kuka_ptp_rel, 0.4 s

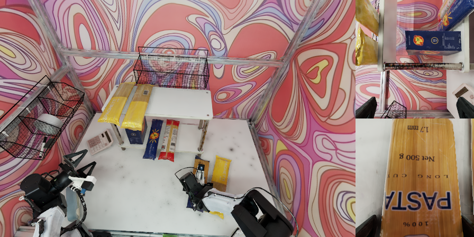R joints 43 88 30 -5 30 45, 268 -170 14, 62 -11 -78, -17 -98 0, 94. L joints 40 48 14 32 71 91, 263 318 229, 86 -51 -1, -1 -1 -100, 94. Camera -61 -64 861, 68 2 -74, 5 -100 2

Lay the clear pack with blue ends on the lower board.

R: PTP_REL {A1 -0.48, A2 -0.49, A3 -1.67, A4 -0.59, A5 -0.20, A6 -1.69}
R: GRIP(93.8)
L: GRIP(93.8)
